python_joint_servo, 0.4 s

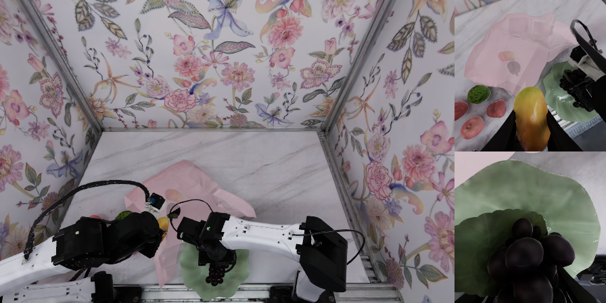R joints 70 94 67 -63 2 68, 102 -37 82, 3 -1 -100, 4 -100 1, 65. L joints -67 53 58 -65 -23 -35, 143 131 210, 54 -27 -80, -45 -89 1, 38. Camera -127 -62 884, 64 -1 -77, 0 -100 1
right.servo_j([1.217, 1.633, 1.170, -1.100, 0.034, 1.179])
right.gripper.move(0.065)
left.servo_j([-1.177, 0.928, 1.007, -1.127, -0.397, -0.605])
left.gripper.move(0.038)

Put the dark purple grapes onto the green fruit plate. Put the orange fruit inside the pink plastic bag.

right.servo_j([1.229, 1.647, 1.105, -1.012, 0.100, 1.222])
right.gripper.move(0.058)
left.servo_j([-1.173, 0.921, 1.039, -1.151, -0.430, -0.616])
left.gripper.move(0.033)
